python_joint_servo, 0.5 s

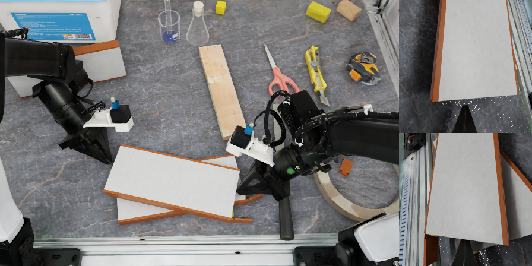R joints 21 82 31 -33 -48 -43, 144 -112 44, -22 71 -66, 85 -19 -49, 0. L joints -8 116 67 -71 37 94, 219 176 31, -50 -51 -70, -86 20 46, 0. Camera -119 -8 727, 50 -2 -87, -1 -100 2
right.servo_j([0.372, 1.438, 0.550, -0.581, -0.843, -0.744])
right.gripper.move(0.000)
left.servo_j([-0.137, 2.029, 1.174, -1.244, 0.640, 1.648])
left.gripper.move(0.000)

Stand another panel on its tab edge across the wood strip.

right.servo_j([0.372, 1.446, 0.543, -0.576, -0.843, -0.742])
left.servo_j([-0.144, 2.012, 1.158, -1.289, 0.680, 1.646])
